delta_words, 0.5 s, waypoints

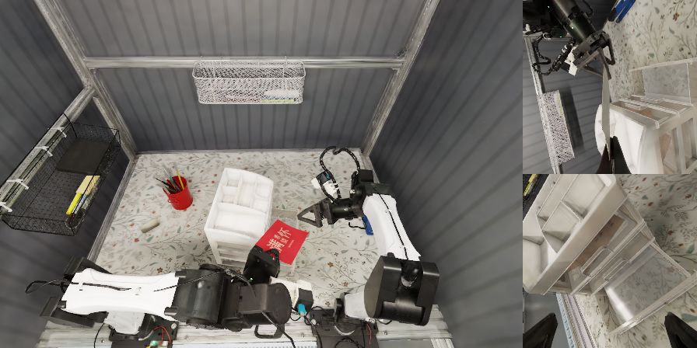R 141 674 391, -83 53 18, 52 61 60, 96. L 27 559 216, 44 48 76, -25 88 -41, 2. Camera 886, -1 77 63, 100 1 0

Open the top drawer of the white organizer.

R left 50 down 27 near 1 tipaway 33 ccw 21 tipright 1 open 1 L left 1 down 3 tipaway 0 close 2
